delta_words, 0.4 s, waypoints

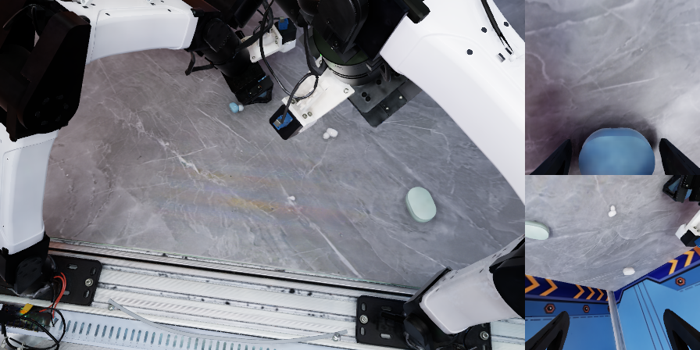R 124 435 342, 27 85 45, -62 -20 76, 88. L -11 680 514, 39 90 20, 44 1 -90, 79. Camera 701, 0 91 42, 100 0 0

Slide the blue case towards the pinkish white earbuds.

R right 0 tipaway 0 open 1 L up 5 near 1 tipaway 0 open 1
